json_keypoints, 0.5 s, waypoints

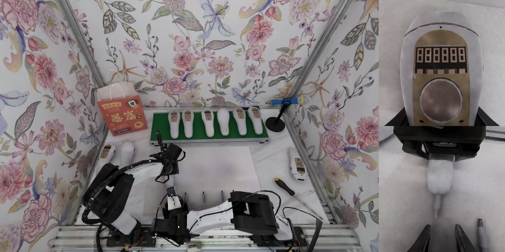R 142 138 32, 82 19 -54, 25 -97 2, 32. L 297 178 25, 42 6 -91, 17 -99 1, 60. Camera -136 62 875, 64 1 -76, 0 -100 -1
{"right": {"points": [44.0, 115.0, 96.7, 135.8, 163.3, 31.1, 148.5, 113.1, 32.3]}, "left": {"points": [247.0, 170.7, 134.0, 303.7, 138.3, 25.6, 290.2, 217.7, 24.7]}}

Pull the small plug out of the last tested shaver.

{"right": {"points": [62.4, 118.8, 96.6, 153.8, 167.6, 30.5, 166.8, 116.7, 31.9]}, "left": {"points": [245.8, 163.7, 135.3, 301.7, 150.8, 26.5, 288.1, 202.9, 26.7]}}
